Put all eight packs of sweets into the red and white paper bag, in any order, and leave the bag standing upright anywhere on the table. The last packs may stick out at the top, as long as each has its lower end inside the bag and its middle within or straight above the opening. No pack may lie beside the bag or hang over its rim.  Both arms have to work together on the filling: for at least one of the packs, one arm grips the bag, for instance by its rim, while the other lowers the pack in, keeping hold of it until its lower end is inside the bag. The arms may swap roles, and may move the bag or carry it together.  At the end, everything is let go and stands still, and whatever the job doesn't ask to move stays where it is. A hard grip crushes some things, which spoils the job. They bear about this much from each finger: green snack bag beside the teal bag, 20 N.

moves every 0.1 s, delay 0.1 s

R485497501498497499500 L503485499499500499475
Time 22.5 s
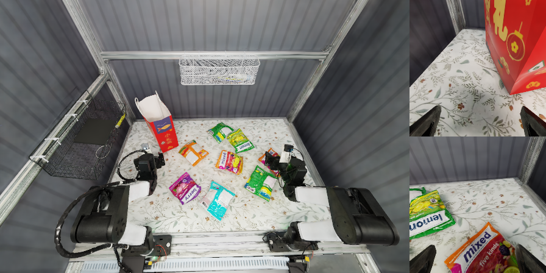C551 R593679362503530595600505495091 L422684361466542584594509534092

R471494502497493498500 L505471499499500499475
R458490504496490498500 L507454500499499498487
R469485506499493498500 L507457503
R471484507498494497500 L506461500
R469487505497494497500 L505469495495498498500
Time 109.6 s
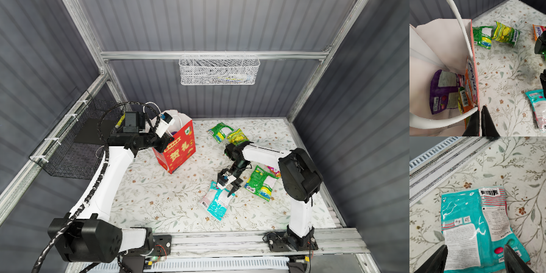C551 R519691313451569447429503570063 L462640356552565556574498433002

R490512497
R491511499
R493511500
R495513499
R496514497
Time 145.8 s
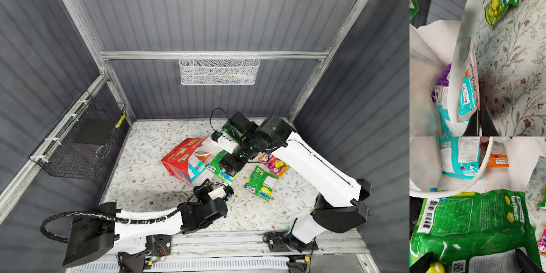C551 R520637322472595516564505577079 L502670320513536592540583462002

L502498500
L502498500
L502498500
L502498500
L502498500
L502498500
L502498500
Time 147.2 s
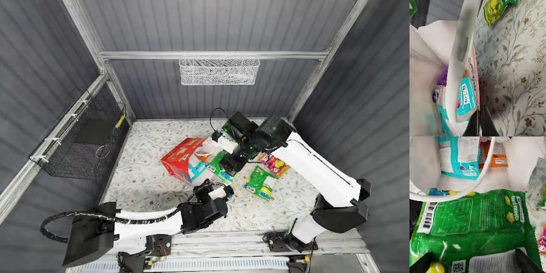C551 R520637322473595517564505577079 L501670320512537592538584461002

R482524506 L501498500
R477525513 L501498500
R473523522 L501498500
R475522524 L501498500
R474522527 L501498500
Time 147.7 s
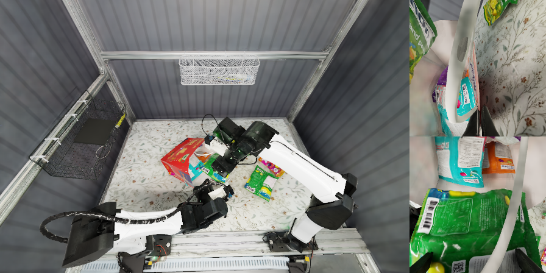C551 R514645324474595516562504578079 L501670320512537592538584461002

R473518530 L501498500
R476511528503500502500 L501498500
R476510527503500503500
R480510524502499502500
R482509523
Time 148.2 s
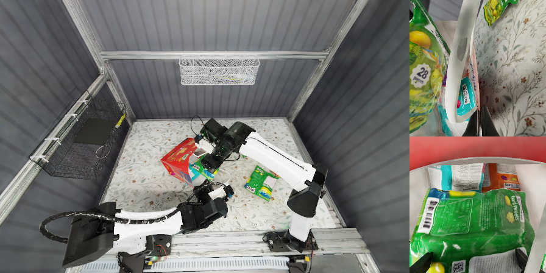C551 R504654333474595515562504578079 L502670320512537592538584461002

R488507517
R491507515
R492505513
R491504514
R492504513
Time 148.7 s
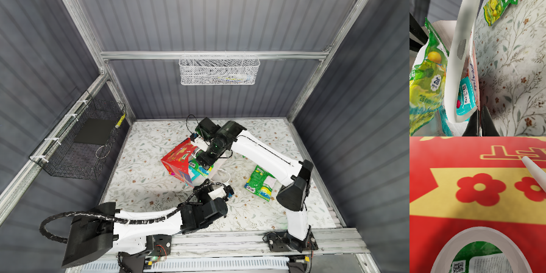C551 R499658338474595516562504578079 L502670320513537592538584461002

R493504512
R494504512
R494505511
R495505511
R496504509
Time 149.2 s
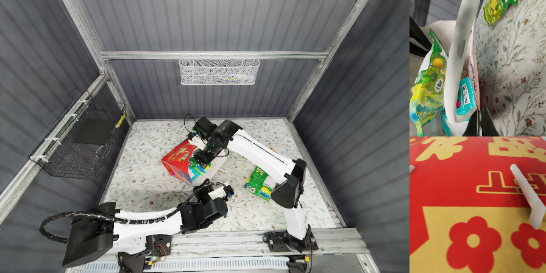C551 R496659341474595516562504578079 L502670320513537592538584461002

R499503507
R500502505
R500501504
R500501504
R500501505
R500501504
R501502503
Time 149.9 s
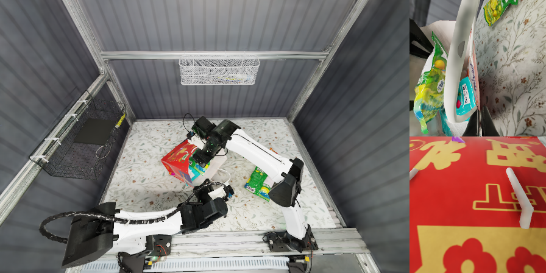C551 R495660342473595517562504578079 L502670320513537592538584461002

R502502502
R501502502
R502502502
R501502501
R501502501
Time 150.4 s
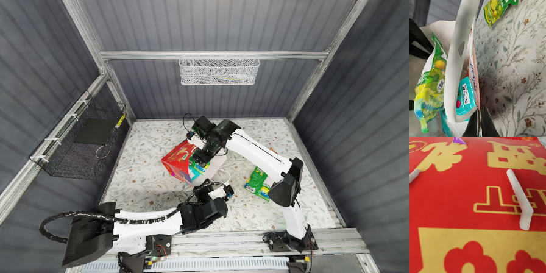C551 R495660342473595516561504579079 L502670320513537592538584461002

R501502501
R501501501
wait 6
R501501501500501500514
R501501501500501500513
R502501501501501499509
R504501504
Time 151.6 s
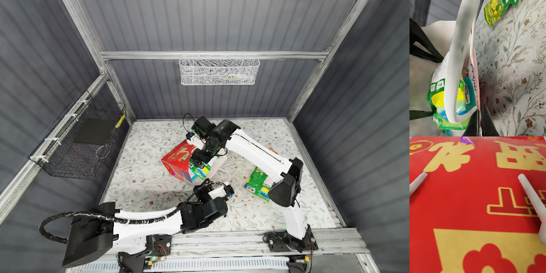C551 R495660341471595515560506580090 L502670320513537592538584461002

R504501504
R504501504
R504501504
R503501503
R503501503
R503501503
R503501503
R503501503
R503501503
R503501503
R508492499503501501500
R513483494505502503500
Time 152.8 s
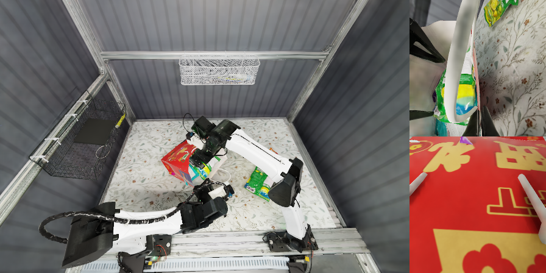C551 R495660341471595515560506580090 L502670320513537592538584461002

R523467486507502506500
R532450478509501508500
R542438470508501508500 L497501502
R545432465507500508500 L496501502
R539442462504498507500 L496502501
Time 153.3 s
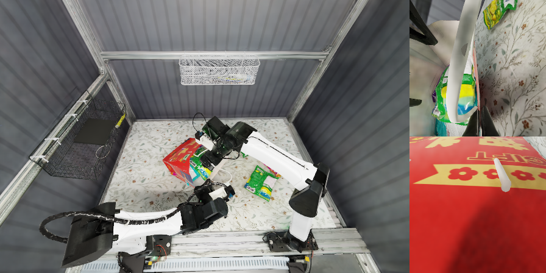C551 R506651338470592524564501577091 L503669320515537592540583461002

R533460456499496504500 L496502501
R530475455495494502500 L496502501
R518487462494493501500 L496502501
R521495476496495502500 L496502501
R524502489498497504500 L496502501
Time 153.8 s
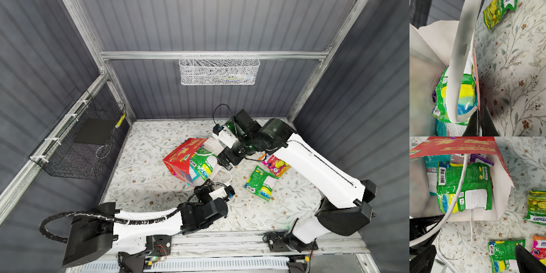C551 R520637331468590531567498574091 L503669320515537592540583461002

R527506495499497505500 L496502501
R520504503502497508500 L496502501
R511504508504495510500 L497502501
R506506513505494511500 L497502501
R497500506504492511500 L498502500
